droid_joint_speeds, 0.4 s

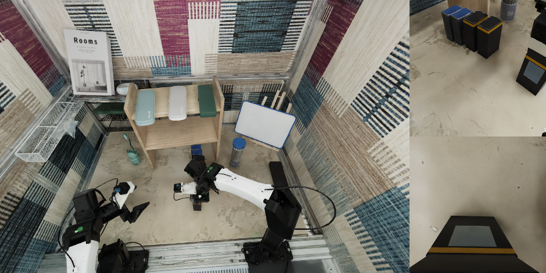R joints 51 98 77 -54 -9 -38, 217 -7 114, 2 30 -95, 100 -3 2, 23. L joints 18 34 36 -49 55 42, 195 218 211, 61 -67 -43, -75 -67 -1, 92. Camera -83 -31 900, 64 -4 -77, -6 -100 0

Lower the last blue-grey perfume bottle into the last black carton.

[0.00, 0.02, -0.06, 0.05, 0.00, 0.00, 0.81, 0.00, 0.00, 0.00, 0.00, 0.00, 0.00, 0.00]
